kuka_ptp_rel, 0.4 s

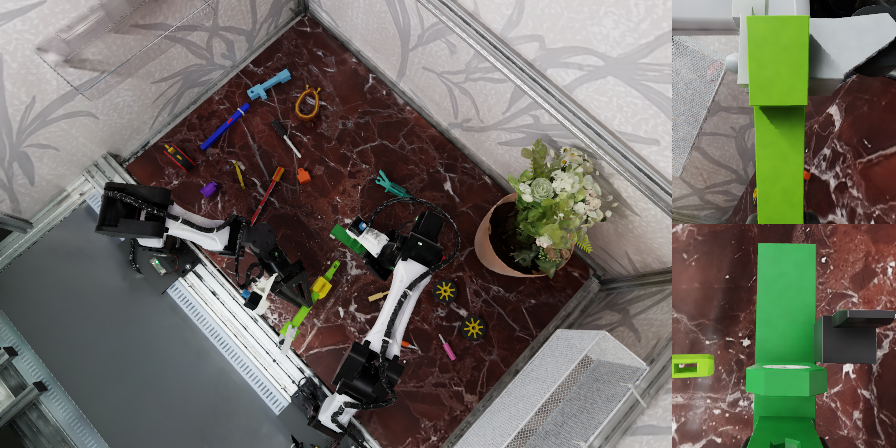R joints 19 119 104 -77 -34 -80, 342 -89 127, -21 52 -83, 97 18 -14, 24. L joints -50 97 31 55 47 68, 155 -76 148, -14 -98 -12, -48 17 -86, 18. Camera 179 -152 1166, 15 15 -98, 71 -70 0

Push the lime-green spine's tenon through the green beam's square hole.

R: GRIP(0.0)
L: PTP_REL {A1 0.40, A2 5.39, A3 -0.06, A4 9.06, A5 1.15, A6 7.83}
L: GRIP(0.0)
